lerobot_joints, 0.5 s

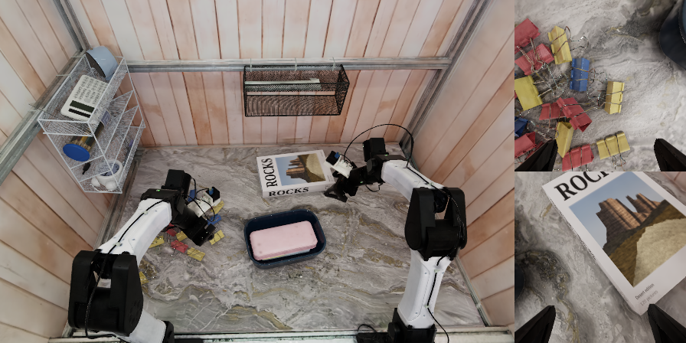R joints 0 119 91 -38 -36 -53, 478 -210 89, 32 59 -74, 87 -49 -1, 88. L joints -7 89 63 -49 13 37, 320 226 98, 24 -25 -94, -72 -70 1, 88. Camera -118 60 886, 64 -1 -77, -3 -100 -1
{"right_j1.pos": 0.0, "right_j2.pos": 118.8, "right_j3.pos": 90.7, "right_j4.pos": -38.2, "right_j5.pos": -35.8, "right_j6.pos": -53.4, "right_grip.pos": 99, "left_j1.pos": -6.8, "left_j2.pos": 88.8, "left_j3.pos": 63.3, "left_j4.pos": -48.5, "left_j5.pos": 12.9, "left_j6.pos": 36.6, "left_grip.pos": 99}

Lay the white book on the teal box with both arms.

{"right_j1.pos": -3.2, "right_j2.pos": 126.3, "right_j3.pos": 90.8, "right_j4.pos": -25.1, "right_j5.pos": -35.9, "right_j6.pos": -46.0, "right_grip.pos": 100, "left_j1.pos": -15.0, "left_j2.pos": 95.7, "left_j3.pos": 69.1, "left_j4.pos": -35.3, "left_j5.pos": 12.9, "left_j6.pos": 24.0, "left_grip.pos": 100}
